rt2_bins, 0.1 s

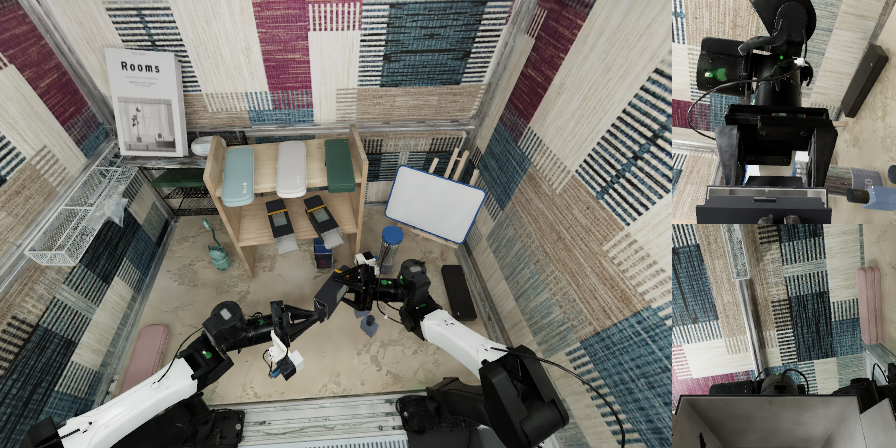R 253 -54 254, 15 99 -1, -16 2 -99, 61. L 171 8 266, 20 -98 -6, -20 2 -98, 6. Camera -83 -31 900, 64 -4 -77, -6 -100 0

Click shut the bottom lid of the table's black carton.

0 128 128 128 128 128 128 95 131 125 127 129 129 128 239
